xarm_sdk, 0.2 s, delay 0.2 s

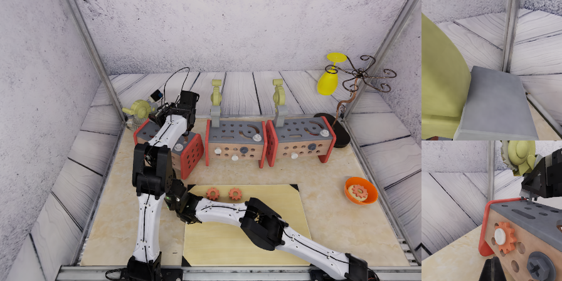R 363 335 138, 83 56 9, 56 -83 -1, 0. L 567 353 203, 44 85 -27, 89 -46 1, 34. Camera -125 94 848, 65 2 -76, 1 -100 -2
right.set_servo_cartesian([362.6, 335.1, 137.9, -3.6, -84.8, -142.3])
right.set_gripper_position(0)
left.set_servo_cartesian([567.3, 353.3, 203.2, 177.0, -74.1, 65.7])
left.set_gripper_position(310)

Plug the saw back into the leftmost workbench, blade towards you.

left.set_servo_cartesian([568.0, 354.0, 201.5, 175.3, -74.2, 67.3])
left.set_gripper_position(0)
